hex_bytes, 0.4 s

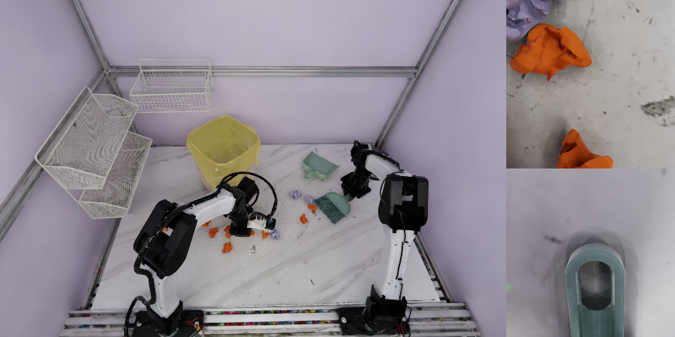R 405 876 578, 0 100 3, 52 3 -86, 21. L -9 854 406, 23 97 -2, -19 2 -98, 6. Camera 893, 1 77 63, 100 -1 0

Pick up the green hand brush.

7B08086018858CF69AFFF7E283D8467D27E0804884
